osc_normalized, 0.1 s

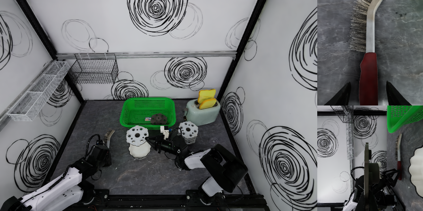R 240 1 184, 36 93 1, -1 1 -100, 6. L 201 266 30, 58 8 -81, 14 -99 1, 56. Camera -148 -69 882, 67 1 -74, 0 -100 -1

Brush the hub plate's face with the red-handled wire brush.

[0.000, 0.000, 0.000, 0.000, 0.000, 0.000, 1.00, 0.000, 0.003, -0.014, 0.000, 0.000, 0.000, -0.25]
